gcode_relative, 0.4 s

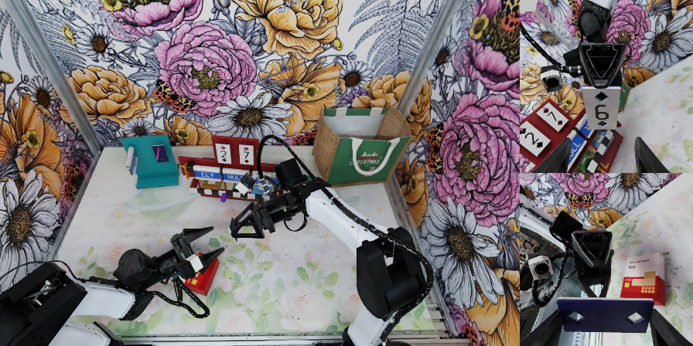R 256 -9 217, -26 92 -31, 76 0 -65, 77. L 228 48 201, 42 -89 17, -59 -41 -69, 59. Camera -135 -58 885, 65 -1 -76, -1 -100 1

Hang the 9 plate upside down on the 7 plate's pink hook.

T1 G91 G1 X0.0 Y0.0 Z0.0 A0.0 B0.0 C0.0 S66.7
T2 G91 G1 X12.3 Y-27.3 Z5.6 A-0.3 B-0.2 C-0.1 S59.6
